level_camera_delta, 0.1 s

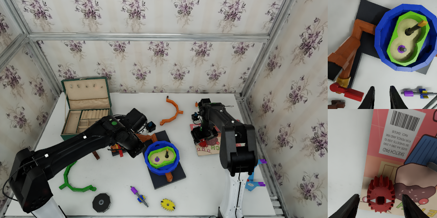R 205 833 503, -1 100 0, 93 1 36, 64. L -96 725 396, 22 95 23, 65 3 -76, 21. Camera 867, 1 76 65, 100 -2 0

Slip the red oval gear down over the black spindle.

R501500500500500500501 L500500500500500500499
